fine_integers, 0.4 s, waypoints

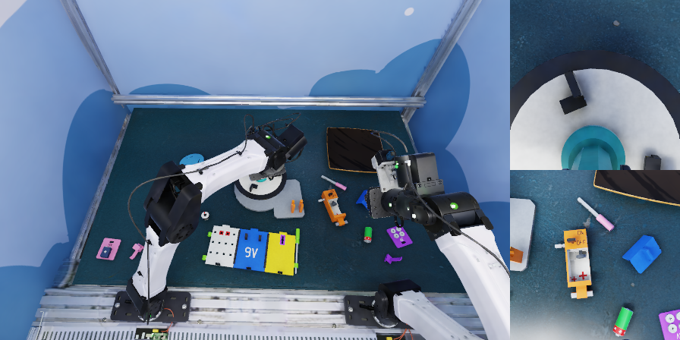R 232 -260 219, 56 10 -82, 17 -99 0, 23. L 377 23 129, 49 15 -86, 31 -95 1, 25. Camera -123 27 847, 57 2 -82, 2 -100 0
23196,-26020,21860,-29404,-2486,-9218,2339,37689,2258,12861,-29230,-4702,-8027,2469

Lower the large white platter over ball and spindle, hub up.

23192,-26021,21872,-29389,-2492,-9245,2384,37665,2477,9889,-29288,-4740,-7804,1009
